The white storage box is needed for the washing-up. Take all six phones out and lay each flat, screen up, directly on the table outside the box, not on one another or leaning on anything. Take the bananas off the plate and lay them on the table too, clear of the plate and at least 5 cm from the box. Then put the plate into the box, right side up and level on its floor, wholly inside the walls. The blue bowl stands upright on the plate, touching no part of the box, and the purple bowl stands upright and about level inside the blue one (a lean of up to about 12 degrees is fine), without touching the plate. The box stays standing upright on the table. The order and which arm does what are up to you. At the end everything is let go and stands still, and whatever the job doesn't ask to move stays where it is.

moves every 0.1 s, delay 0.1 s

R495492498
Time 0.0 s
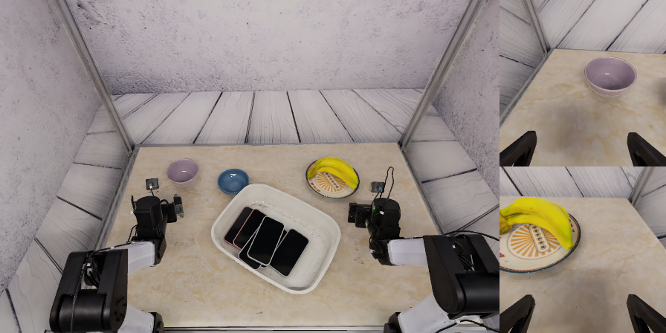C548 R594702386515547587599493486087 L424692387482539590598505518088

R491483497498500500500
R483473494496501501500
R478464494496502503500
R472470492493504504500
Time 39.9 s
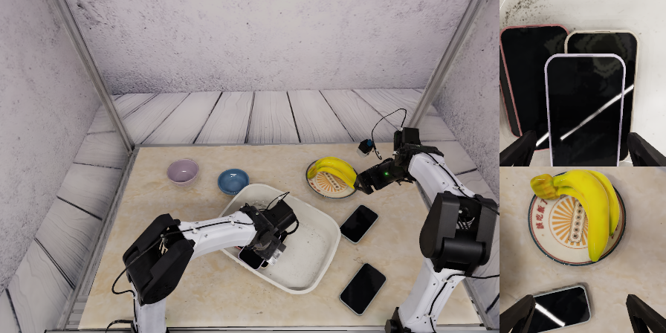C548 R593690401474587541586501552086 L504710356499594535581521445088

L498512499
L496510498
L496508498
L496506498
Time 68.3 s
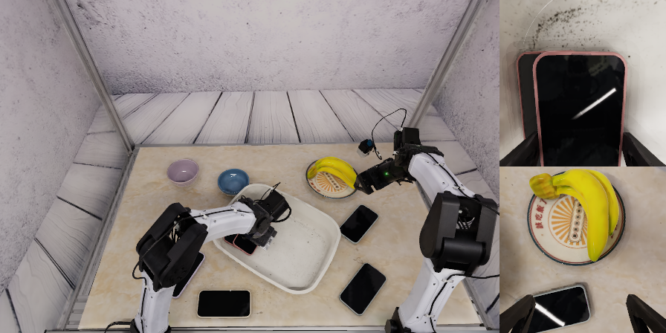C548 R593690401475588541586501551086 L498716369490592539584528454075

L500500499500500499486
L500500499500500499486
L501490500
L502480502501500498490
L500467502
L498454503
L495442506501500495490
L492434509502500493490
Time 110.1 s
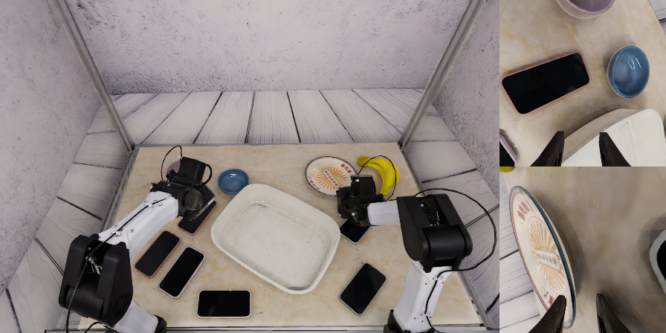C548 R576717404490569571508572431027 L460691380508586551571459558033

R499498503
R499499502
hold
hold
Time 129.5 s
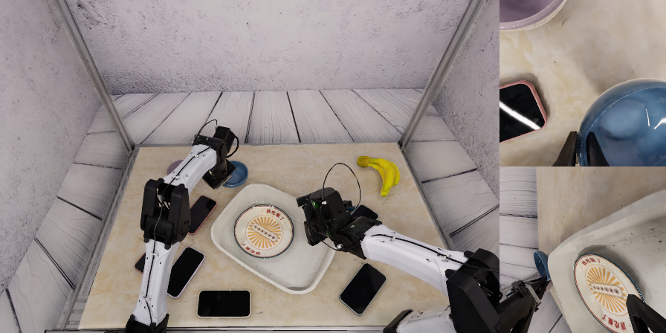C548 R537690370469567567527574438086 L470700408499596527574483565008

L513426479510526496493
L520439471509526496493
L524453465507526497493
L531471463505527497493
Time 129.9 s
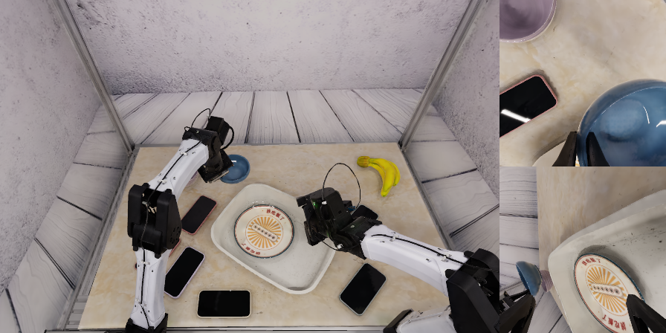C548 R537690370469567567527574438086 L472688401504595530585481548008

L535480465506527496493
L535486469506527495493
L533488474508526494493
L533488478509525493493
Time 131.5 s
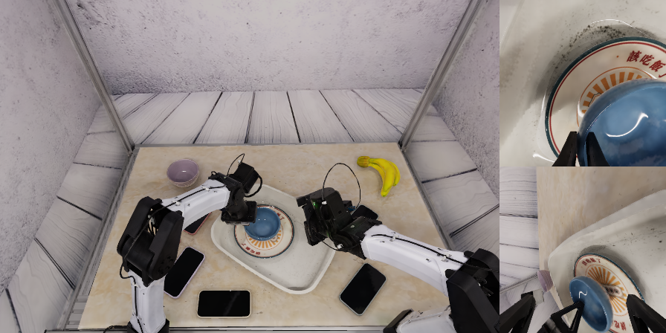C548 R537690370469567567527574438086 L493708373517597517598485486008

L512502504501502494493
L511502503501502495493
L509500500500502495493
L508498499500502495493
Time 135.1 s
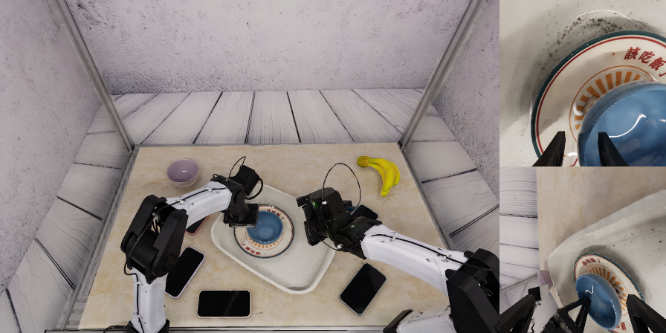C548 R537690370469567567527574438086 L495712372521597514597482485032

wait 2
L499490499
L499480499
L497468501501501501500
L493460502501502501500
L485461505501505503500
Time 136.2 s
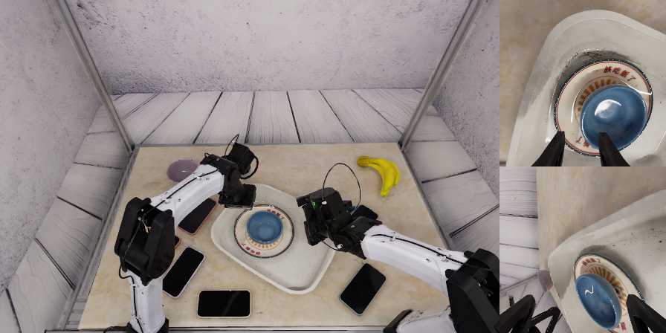C548 R537690370469567567527574438086 L491692380521596520596484476032

L462488517504516511500
L462495518504517511500
L461501519504517511500
L462506521504517511500
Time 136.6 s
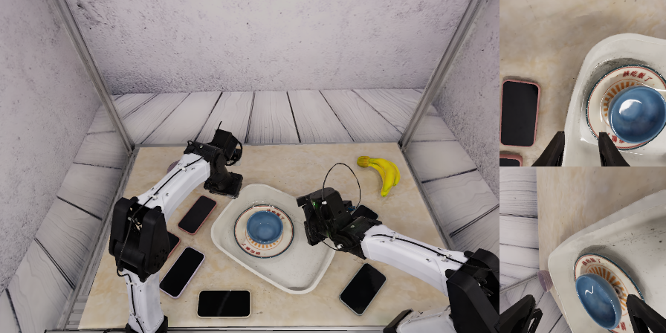C548 R537690370469567567527574438086 L480686388517595525593493463032

L463509523505518510500
L465513526505518510500
L467517528505518509500
L469518531506518508500
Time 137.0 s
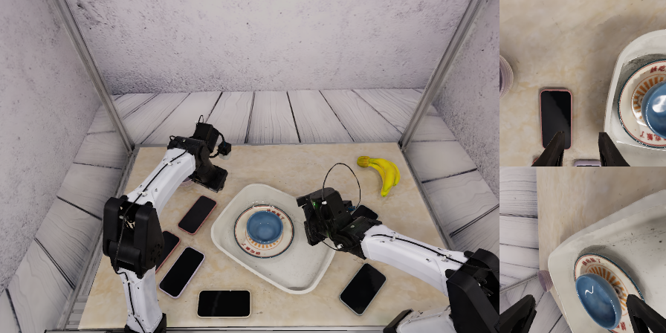C548 R537690370469567567527574438086 L466685396514594531586504448032

L470518532507518508500
L470518534508518507500
L472517535508518506500
L474518536508518505500
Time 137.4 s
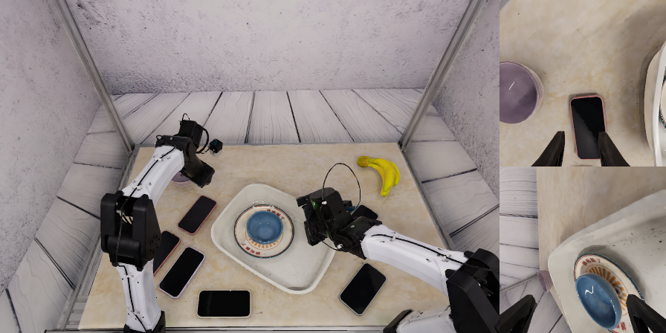C548 R537690370469567567527574438086 L455687405511592537577515438032

L476519536507518504500
L486517526504514502500
L489519523503512501500
L491520519501511500500
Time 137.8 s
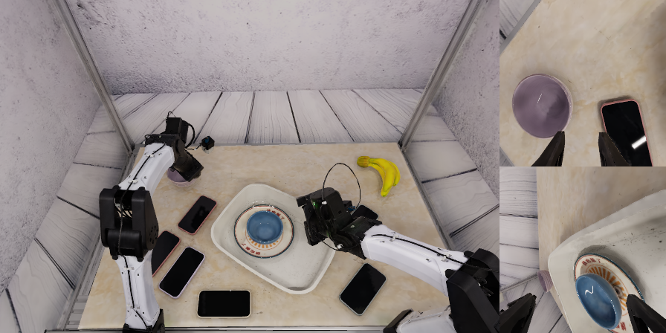C548 R537690370469567567527574438086 L449689413511591541570522432032

L491521520501509499500
L492521516500507499500
L495523511499505499500
L499523508498505498500
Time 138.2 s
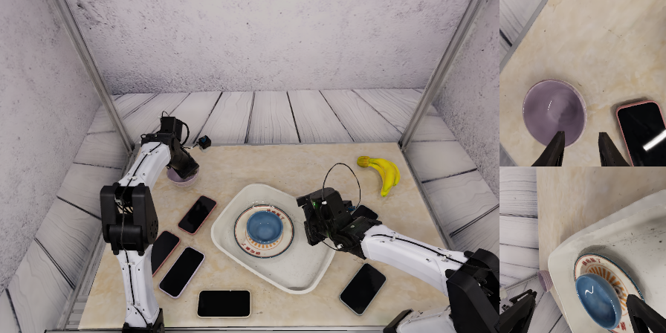C548 R537690370469567567527574438086 L445692417513590542566524429032

L501523507498504498500
L500524507498503498500
L498524506498502498500
L498524506498502498500
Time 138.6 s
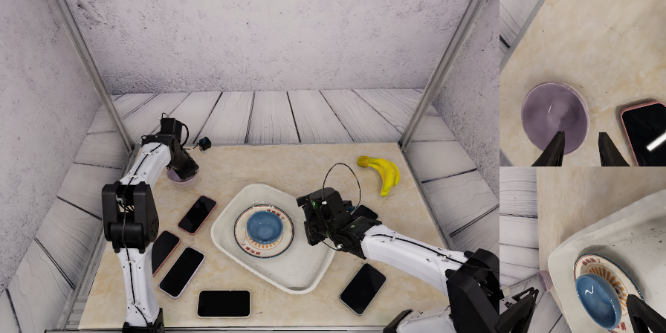C548 R537690370469567567527574438086 L445694419513590542564525427032

L498526505497502498500
L499526504497502498500
L500524502497502497500
L501520501497502497500
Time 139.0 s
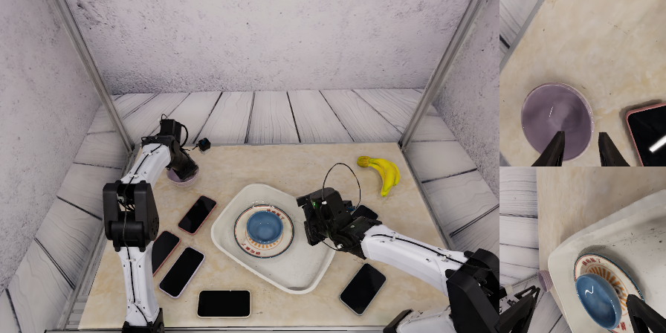C548 R537690370469567567527574438086 L444696420513589543564525427032

L501519500497502497500
L501520499496501498500
L501520499496501498500
L501519499496501498500
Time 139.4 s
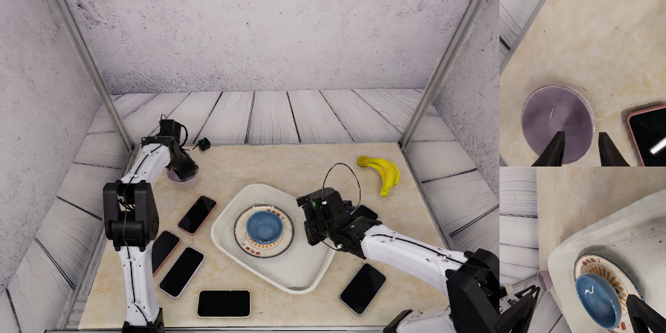C548 R537690370469567567527574438086 L444697420515589542564524427032

L501513498497501499500
L501505499
L501501499
hold
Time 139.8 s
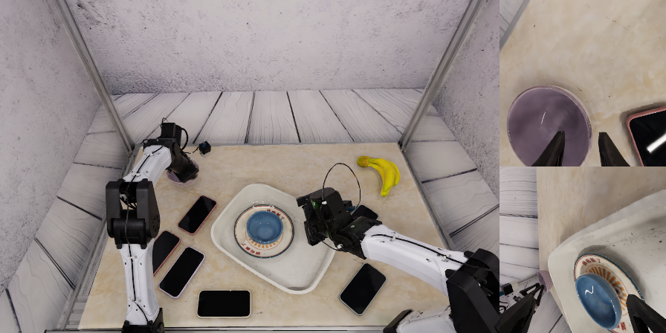C548 R537690370469567567527574438086 L444700420516590540563522426032

hold
L497506497
L494511496
L493511496
L494506500
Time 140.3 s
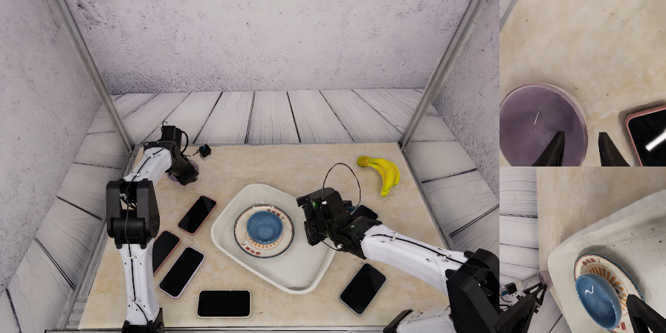C548 R537690370469567567527574438086 L443705418516591538563520425032

L497503504503500500500
L500503504
L500504503
L500505502
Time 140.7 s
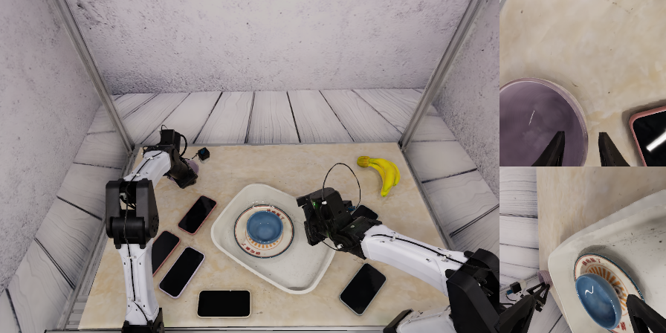C548 R537690370469567567527574438086 L443707419516591539563521425032

L500507502
L500507501
L500504502
L500502501
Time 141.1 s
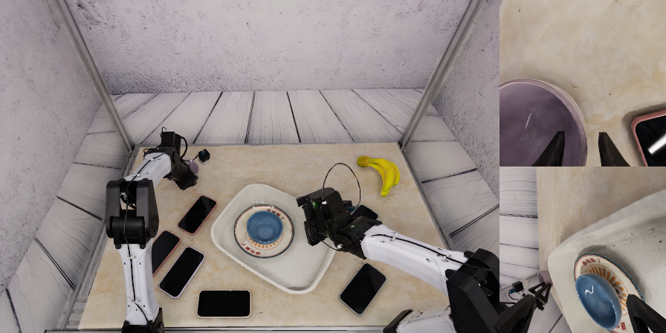C548 R537690370469567567527574438086 L443709419516590540563522426032

hold
hold
hold
hold
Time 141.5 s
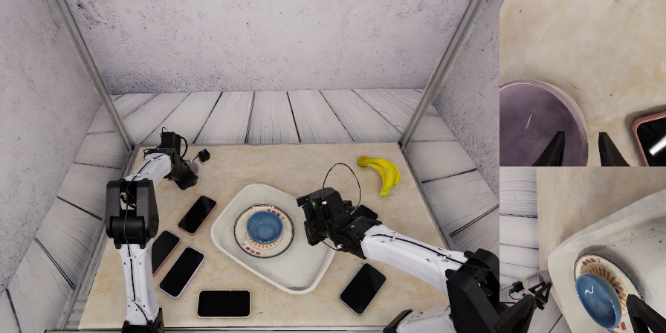C548 R537690370469567567527574438086 L443709419516590540563522426032

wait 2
L500501500500500500469
L500501500500500500469
L500501500500500500488
hold
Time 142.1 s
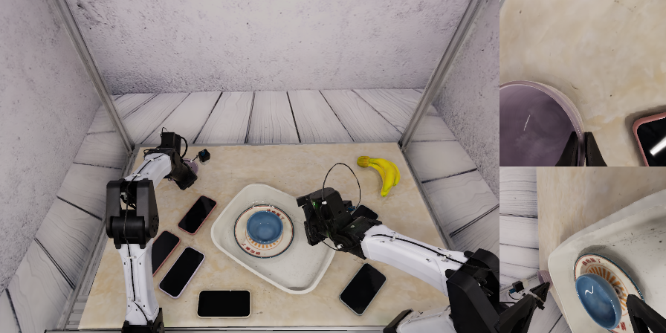C548 R537690370469567567527574438086 L443709419516590540563522426005

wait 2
L500490501501499500497
L500480503503499500497
L505469498504501500497
L510457493504502500496
L517450485505504500496
L522442479506507499496
L528436478509511499496
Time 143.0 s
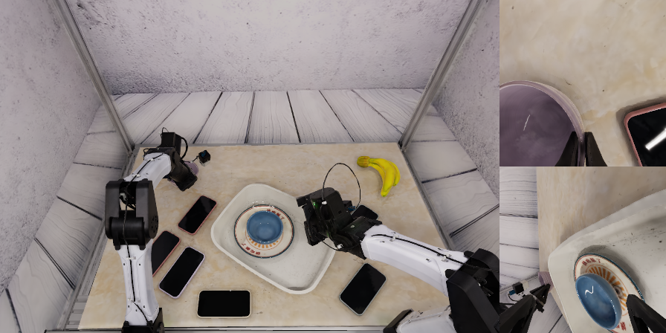C548 R537690370469567567527574438086 L445707414517592536562519424005

L531434480511515499496
L531438480512518499496
L531443477511520499496
L532448475510521499496
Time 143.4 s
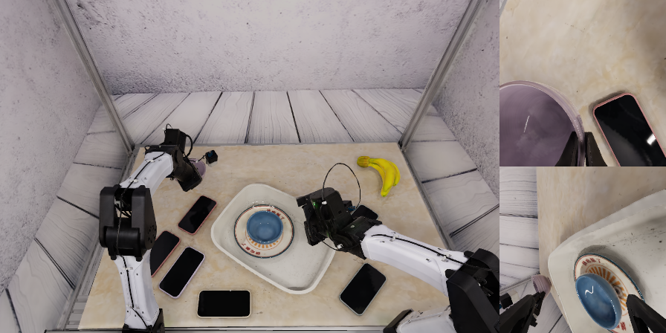C548 R537690370469567567527574438086 L453696407523590536550521416005

L532449474510522499496
L533449473510523499496
L533450471511523499496
L534452470511523498496
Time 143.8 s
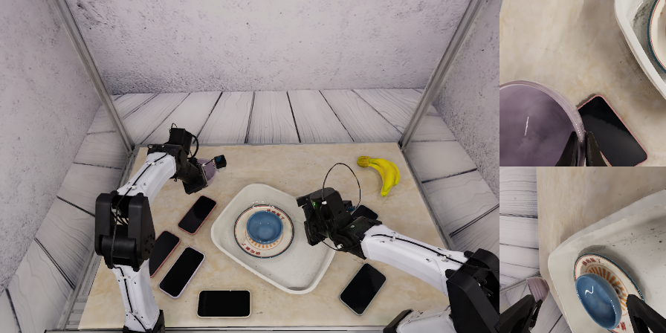C548 R537690370469567567527574438086 L464689397531590531530522407005

L534455468510523498496
L535458468510523497496
L535462468510523497496
L536467467509523497496
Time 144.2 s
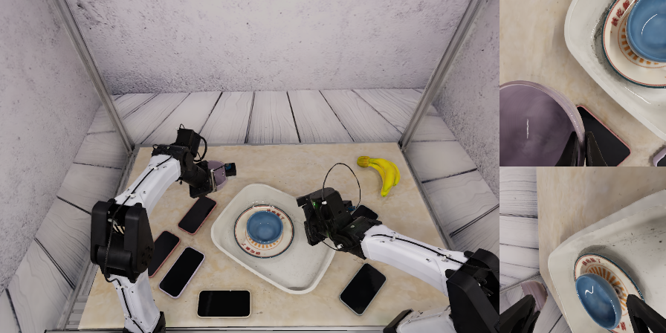C548 R537690370469567567527574438086 L472685389536589527512524404005

L536470467509522497496
L536474467509522496496
L536477467509522496497
L535480469509522495497
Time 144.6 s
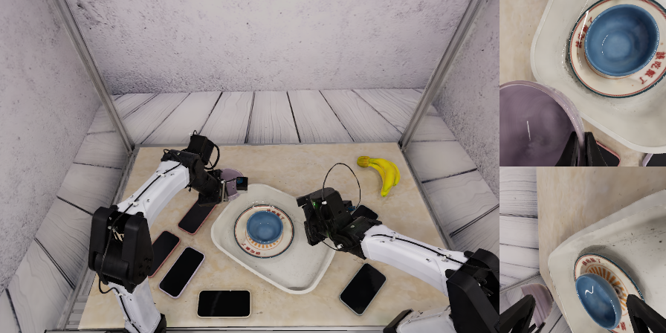C548 R537690370469567567527574438086 L483686378541589519492524403005

L536482470509522495496
L536485472509522494496
L536486474509522494496
L536488477509521494497
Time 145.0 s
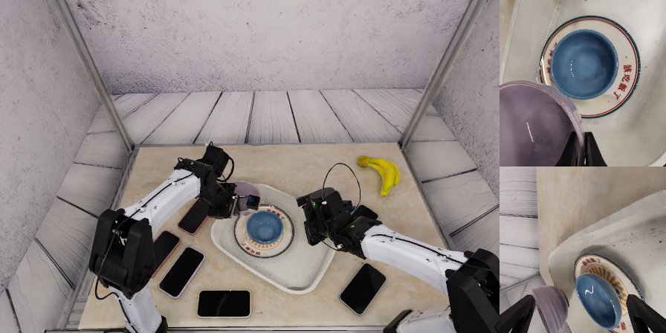C548 R537690370469567567527574438086 L492690368543590508472522407005

L536489478509519493496
L534494481507515493496
L532499483506512494497
L527500490505509494496
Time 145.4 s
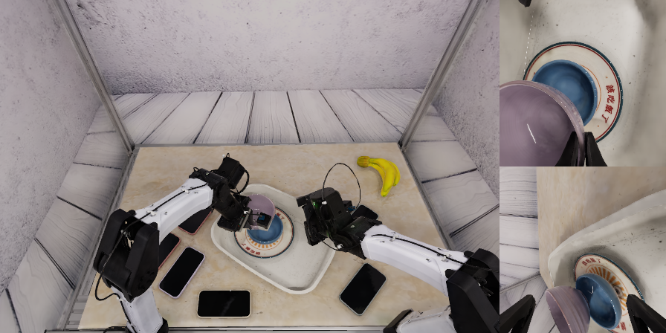C548 R537690370469567567527574438086 L501695360544590502457523412005

L522502496505506495496
L516504502504504495496
L512506504503502496496
L510502504503502496497
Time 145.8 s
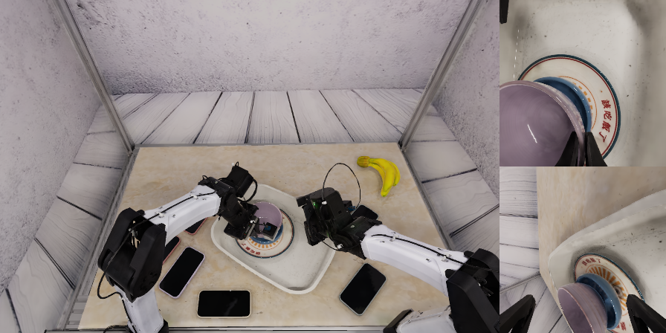C548 R537690370469567567527574438086 L504701358544590500454523414005

L510498504503502496496
L510496504503502496496
L509495503502501497496
L507496500501501498497
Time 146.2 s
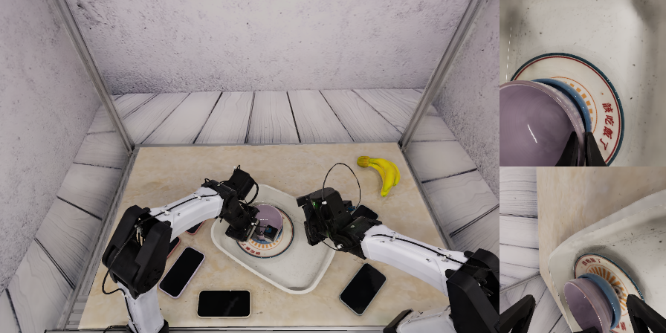C548 R537690370469567567527574438086 L504703358544590500454523414005

L505496499500501498496
L503498497499501499497
L502500496499501500496
L502499496
L502499496
L502499496
L502499496
L502499496
L502499496
L502499496
L502499496
L502499497
L501499497
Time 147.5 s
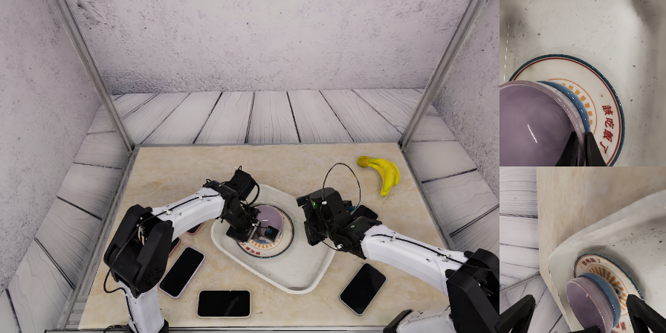C548 R537690370469567567527574438086 L505704358544590499453522415005

L500499498
L500499498
L500499498
hold
L501499499499500499522
L501499499499500500522
L500499500499500500517
L499499504
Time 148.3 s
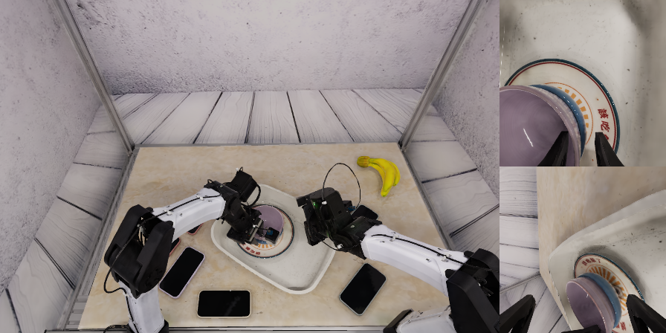C548 R537690370469567567527574438086 L505704355543590497452520415026

L499499506
L500498506
L500498506
L500488505
L500479504
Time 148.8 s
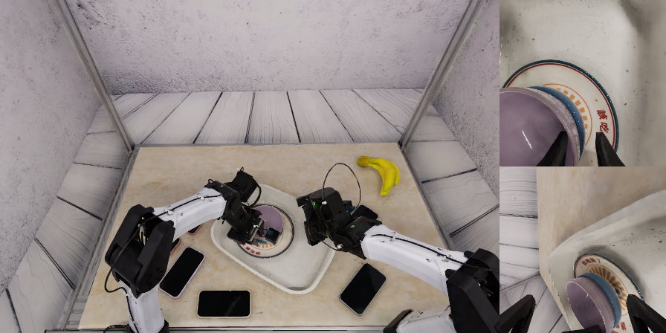C548 R537690370469567567527574438086 L506703356544590497452520415026

L495468501503498498500
L489462498505497496500
L479459494509495493540
L472455494512493489540
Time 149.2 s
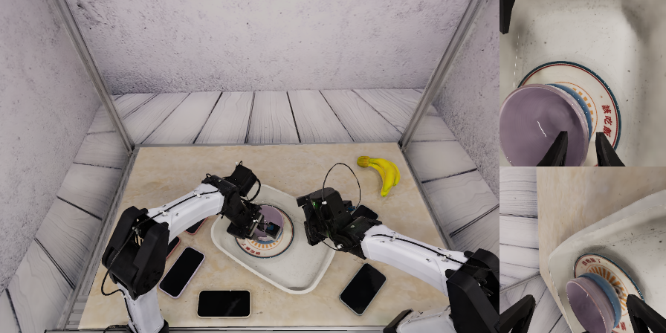C548 R537690370469567567527574438086 L504695357546589501454525415045

L468459496514492488540
L470463502515493487523
L480475505512495490513
L487485505509497493500
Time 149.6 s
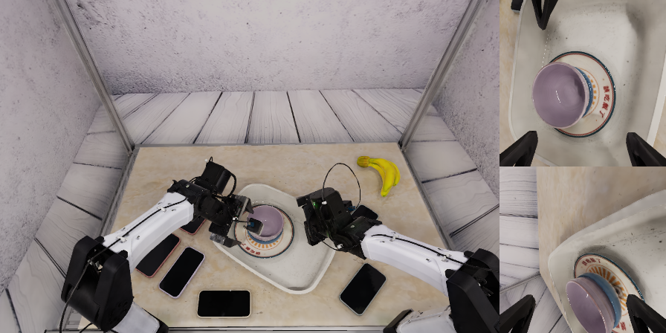C548 R537690370469567567527574438086 L494683357555582517466540415087

L493492504507499495500
L493494503507499495500
L494493502507500496500
L497491501506500497500
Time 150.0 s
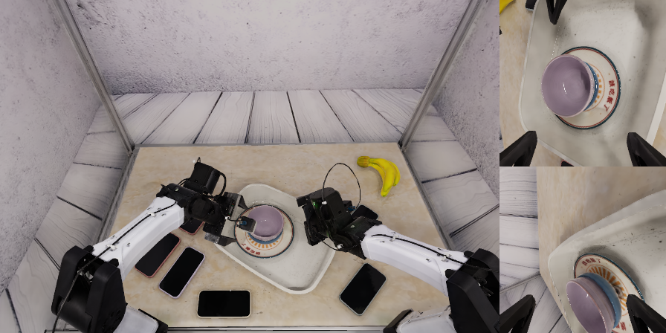C548 R537690370469567567527574438086 L491683358557580520469544415087

L499492501506501497500
L499493500505501498500
L499494500504501498500
L498494499504500498500
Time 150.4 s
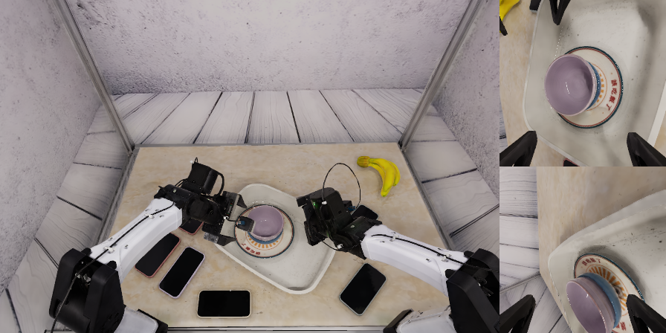C548 R537690370469567567527574438086 L492682358558579521469545417087

L499495500503500498500
L499497500
hold
hold
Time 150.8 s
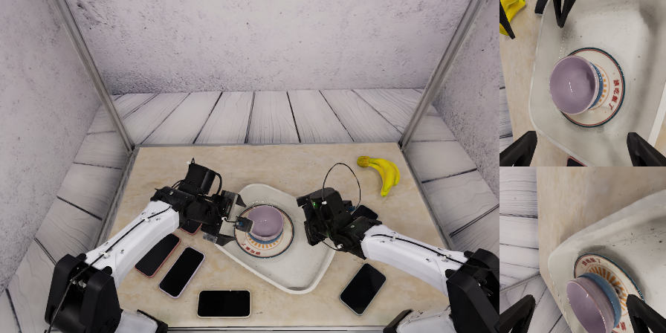C548 R537690370469567567527574438086 L491680358559577524469548418087

hold
hold
hold
hold
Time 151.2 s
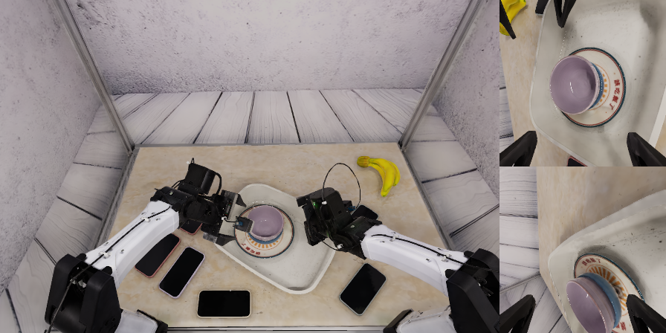C548 R537690370469567567527574438086 L491680358559577524469549418087

hold
hold
hold
hold
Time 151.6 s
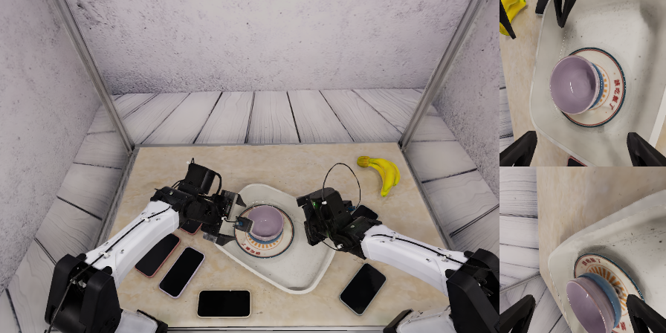C548 R537690370469567567527574438086 L491680358559577524469549418087

hold
hold
hold
hold
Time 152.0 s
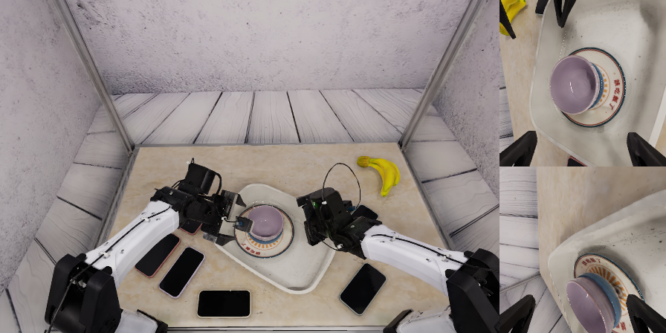C548 R537690370469567567527574438086 L491680358559577524469549418087

done
